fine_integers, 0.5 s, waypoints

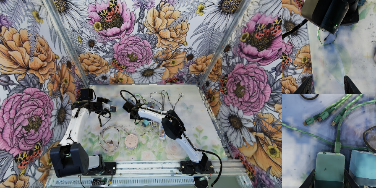R 367 69 22, 41 -6 -91, -12 -99 2, 41. L 336 254 221, 52 -51 -69, -73 16 -66, 53. Camera -127 57 887, 64 -2 -76, -1 -100 1
36730,6884,2192,30248,-1700,6576,4071,33565,25357,22071,-15653,22667,-11604,5267

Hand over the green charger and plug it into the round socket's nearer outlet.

34338,5646,8996,31629,1896,3871,0,33558,25347,22091,-15650,22658,-11590,5172
